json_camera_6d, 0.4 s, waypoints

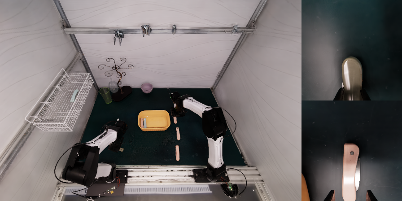R 202 123 978, -1 51 86, 100 0 1, 37. L -243 325 847, -24 62 75, 24 -71 66, 20. Camera 879, 0 -64 -77
{"right": {"position": [0.202, 0.123, 0.978], "rotation": [-0.006, -0.860, 0.511, 1.000, -0.003, 0.008], "gripper": 0.037}, "left": {"position": [-0.243, 0.325, 0.847], "rotation": [-0.940, -0.340, -0.027, 0.238, -0.711, 0.662], "gripper": 0.020}}

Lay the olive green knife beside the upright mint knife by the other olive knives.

{"right": {"position": [0.202, 0.122, 0.978], "rotation": [-0.006, -0.861, 0.509, 1.000, -0.003, 0.008], "gripper": 0.037}, "left": {"position": [-0.246, 0.323, 0.852], "rotation": [-0.939, -0.340, -0.054, 0.229, -0.733, 0.641], "gripper": 0.037}}
